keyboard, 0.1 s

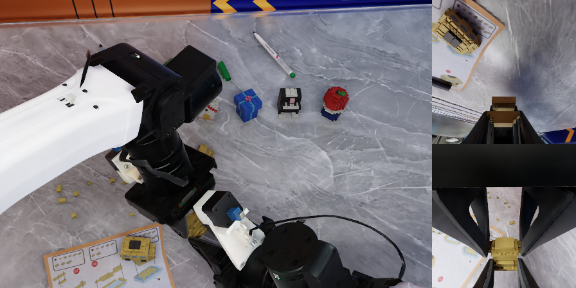R -3 616 252, -70 42 57, 63 0 78, 26. L -24 598 267, 25 95 -20, 63 0 78, 34. Camera 703, 2 84 54, 100 -2 0

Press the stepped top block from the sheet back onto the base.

R> x26 L> a1 f1 w1 x11
